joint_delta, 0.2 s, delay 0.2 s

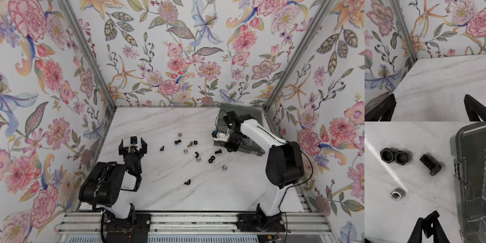R joints 17 107 86 -68 1 -43, 334 -204 100, 1 -1 -100, 86 -51 1, 15. L joints -7 91 11 77 -23 12, 361 329 143, 96 29 -5, 27 -94 -23, 95. Camera -126 57 890, 64 0 -77, 0 -100 0

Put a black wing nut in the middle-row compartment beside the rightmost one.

R390605688411493811485
